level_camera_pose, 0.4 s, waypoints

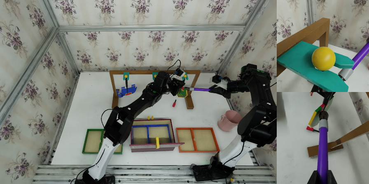R 408 664 527, -61 69 38, 27 -26 93, 14. L 254 671 582, 86 23 45, 46 -2 -89, 12. Camera 891, 0 79 61, 100 0 0
R602666382439569538527474593014 L563668396586523545546498411012

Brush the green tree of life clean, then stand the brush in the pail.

R618654380440562550534463587000 L563668396586523545546498411000
